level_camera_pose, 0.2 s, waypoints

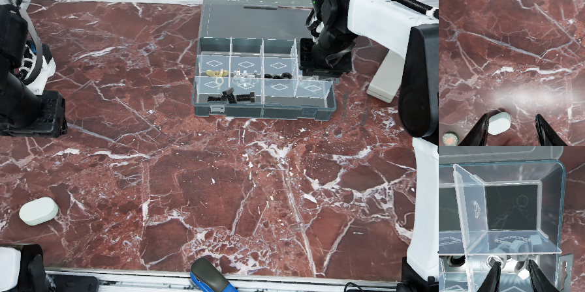R 205 662 595, -5 96 28, 100 7 -4, 29. L -291 565 386, 2 96 28, 100 0 -5, 49. Camera 708, 0 85 53, 100 0 0
R551666399495596528600507496029 L427641347502596528600500495049

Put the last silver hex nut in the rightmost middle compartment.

R552662398495596528600507495028 L427641346502596528600500495050
